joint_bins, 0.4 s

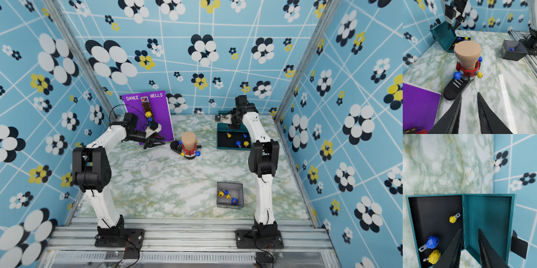R joints 6 136 130 -53 -12 -82, 575 -211 130, 47 26 -84, 88 -5 48, 27. L joints -1 113 90 -49 61 71, 415 152 168, 12 -87 -47, -99 -14 1, 27. Camera -110 -53 880, 63 1 -78, 1 -100 0

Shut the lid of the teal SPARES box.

128 131 128 144 150 124 191 128 127 128 128 129 128 76
